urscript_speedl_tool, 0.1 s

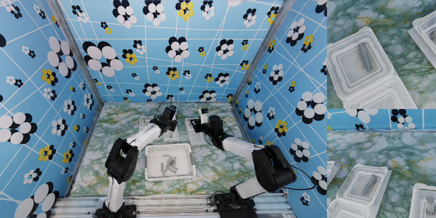R 203 716 526, -48 40 78, 87 30 38, 25. L 57 736 527, 29 73 62, 91 0 -42, 11. Camera 878, 1 75 66, 100 -1 0

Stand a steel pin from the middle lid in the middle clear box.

speedl(in_tool([0.000, 0.000, 0.000, 0.00, 0.00, 0.00]), a=5) # right
rq_move(187) # right
speedl(in_tool([0.000, 0.000, 0.000, -0.01, -0.03, 0.01]), a=5) # left
rq_move(255) # left
